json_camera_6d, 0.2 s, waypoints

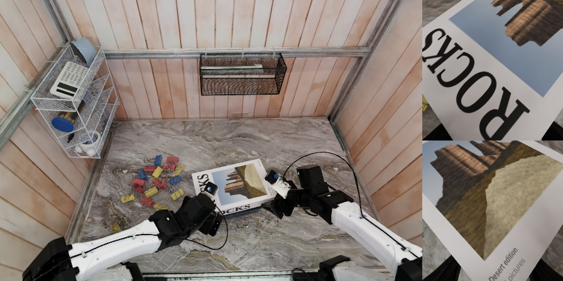R 205 201 837, -60 17 78, 54 -64 55, 72. L -13 237 807, 35 1 94, 85 42 -32, 87. Camera 886, -1 -64 -77
{"right": {"position": [0.205, 0.201, 0.837], "rotation": [-0.591, -0.751, -0.294, 0.540, -0.639, 0.548], "gripper": 0.072}, "left": {"position": [-0.013, 0.237, 0.807], "rotation": [0.398, -0.907, -0.136, 0.849, 0.420, -0.321], "gripper": 0.087}}

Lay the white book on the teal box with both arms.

{"right": {"position": [0.201, 0.198, 0.836], "rotation": [-0.555, -0.750, -0.361, 0.532, -0.653, 0.540], "gripper": 0.071}, "left": {"position": [0.008, 0.228, 0.802], "rotation": [0.367, -0.903, -0.222, 0.820, 0.427, -0.380], "gripper": 0.086}}
